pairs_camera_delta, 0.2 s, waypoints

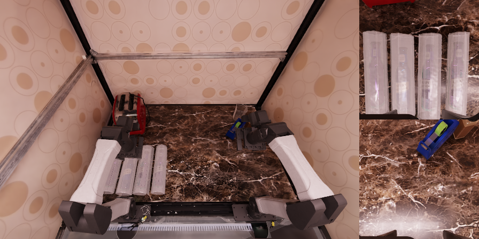R 326 150 750, 0 27 96, 100 0 0, 74. L -233 193 733, -3 41 91, 100 1 2, 73. Camera 876, 0 -64 -77

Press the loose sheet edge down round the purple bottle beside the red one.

R: position x=+0 y=+0 z=+0 grip=-1 | L: position x=+4 y=-3 z=-3 rotation rx=+1.1 ry=+0.9 rz=-0.7 grip=+1
